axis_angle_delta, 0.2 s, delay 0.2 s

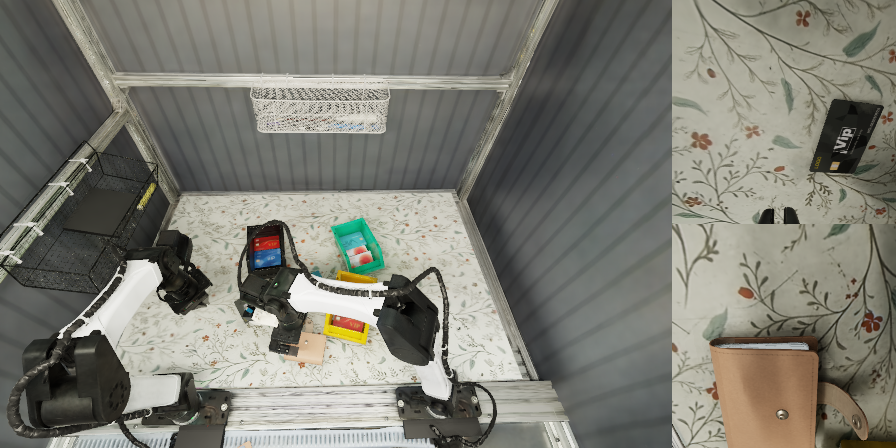R 155 53 94, 4 3 -100, 98 -21 3, 96. L 230 293 115, 9 -13 -99, 70 -70 16, 7. Camera -131 -49 871, 64 -2 -77, -2 -100 0

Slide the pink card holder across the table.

right position: -0.6 0.1 -0.8; rotation: -0.67 0.50 0.55 3.6; gripper: 9.6
left position: -0.1 0.4 1.6; rotation: -0.30 -0.95 0.05 2.4; gripper: 0.7
